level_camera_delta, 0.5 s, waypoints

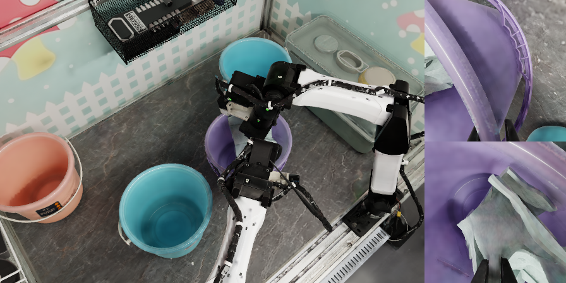R 108 790 502, -13 98 13, 52 -5 85, 9. L 86 797 383, 1 83 56, -2 56 -83, 13. Camera 962, 0 86 52, 100 0 0

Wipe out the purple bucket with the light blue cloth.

R513526477501499497491 L501502495498500500487
